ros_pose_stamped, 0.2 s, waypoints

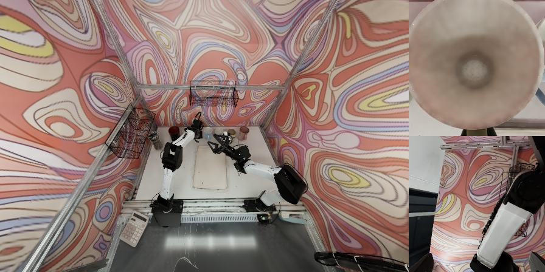R 300 16 357, 43 83 35, 15 32 -94, 92. L 530 124 110, 54 -4 -84, 0 -100 4, 13. Camera -121 71 903, 63 -1 -77, -1 -100 1
right_pose: {position: {x: 0.2996, y: 0.0157, z: 0.3573}, orientation: {x: -0.551, y: 0.139, z: -0.188, w: 0.801}}
right_gripper: {position: 0.0924}
left_pose: {position: {x: 0.5302, y: 0.1243, z: 0.1104}, orientation: {x: 0.959, y: 0.008, z: 0.281, w: 0.021}}
left_gripper: {position: 0.0126}

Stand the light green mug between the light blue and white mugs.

right_pose: {position: {x: 0.2996, y: 0.0157, z: 0.3574}, orientation: {x: -0.550, y: 0.139, z: -0.188, w: 0.802}}
right_gripper: {position: 0.0923}
left_pose: {position: {x: 0.5376, y: 0.1240, z: 0.1027}, orientation: {x: 0.956, y: 0.004, z: 0.294, w: 0.009}}
left_gripper: {position: 0.0006}
